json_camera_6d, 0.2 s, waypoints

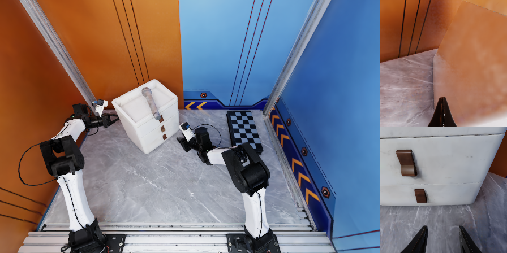R -48 58 889, -67 -25 70, 69 -54 47, 41. L -404 -53 918, 82 -24 52, 56 25 -79, 0. Camera 795, -1 -65 -76
{"right": {"position": [-0.048, 0.058, 0.889], "rotation": [-0.260, -0.801, -0.539, 0.694, -0.543, 0.473], "gripper": 0.041}, "left": {"position": [-0.404, -0.053, 0.918], "rotation": [-0.056, -0.939, -0.339, 0.564, 0.251, -0.787], "gripper": 0.000}}

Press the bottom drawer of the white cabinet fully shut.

{"right": {"position": [-0.048, 0.058, 0.889], "rotation": [-0.258, -0.804, -0.536, 0.699, -0.538, 0.471], "gripper": 0.041}, "left": {"position": [-0.403, -0.049, 0.919], "rotation": [-0.057, -0.945, -0.322, 0.562, 0.236, -0.793], "gripper": 0.000}}
